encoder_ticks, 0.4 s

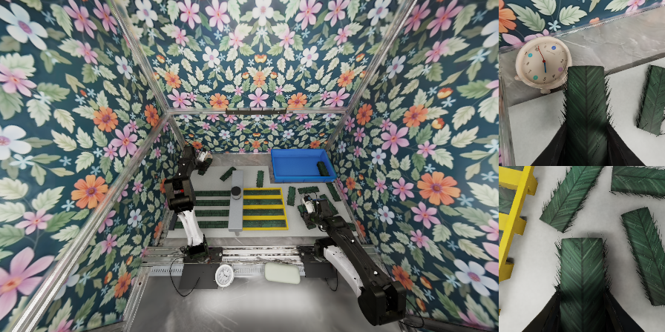R joints 10 39 24 -43 -3 -3, 188 -268 65, 48 11 -87, 24 -97 1, 38. L joints 12 117 95 -32 19 24, 526 370 116, 58 -18 -80, -31 -95 -1, 38. Camera -119 63 898, 63 0 -77, -1 -100 0
2159,2488,2318,1556,2011,2009,38,2189,3383,3130,1683,2262,2320,38

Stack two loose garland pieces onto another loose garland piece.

2078,2493,2358,1535,1947,1920,24,2178,3407,3178,1637,2296,2359,24
